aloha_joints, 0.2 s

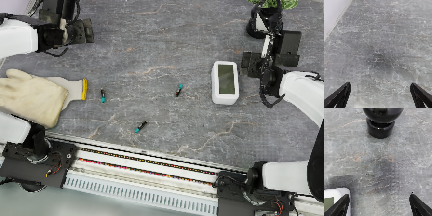R joints 6 81 38 -4 7 1, 364 -293 85, 69 -6 -72, -1 -100 7, 91. L joints -10 81 44 -14 -22 -20, 361 299 106, 64 25 -73, 32 -95 -5, 91. Camera -104 -73 710, 39 8 -92, 18 -98 -1
[-0.179, 1.406, 0.762, -0.240, -0.380, -0.354, 1.00, 0.098, 1.408, 0.657, -0.064, 0.116, 0.018, 1.00]

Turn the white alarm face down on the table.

[-0.229, 1.455, 0.944, -0.597, -0.340, -0.492, 1.00, 0.148, 1.455, 0.842, -0.418, 0.136, 0.076, 1.00]
